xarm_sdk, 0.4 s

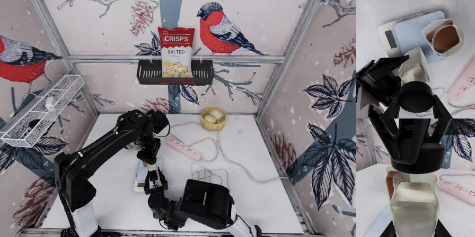R 263 89 91, 96 26 -4, 26 -97 1, 43. L 277 88 182, 1 -3 -100, 97 -24 2, 41. Camera -88 -37 802, 70 2 -71, 2 -100 -1
right.set_servo_cartesian([263.0, 89.3, 90.7, 172.0, -87.6, 23.2])
right.set_gripper_position(385)
left.set_servo_cartesian([276.6, 88.4, 182.2, 178.9, 1.3, 76.0])
left.set_gripper_position(372)

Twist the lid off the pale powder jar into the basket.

right.set_servo_cartesian([263.0, 89.4, 74.5, 155.1, -86.2, 40.1])
right.set_gripper_position(0)
left.set_servo_cartesian([274.4, 94.3, 184.2, 180.7, -0.3, 76.0])
left.set_gripper_position(0)
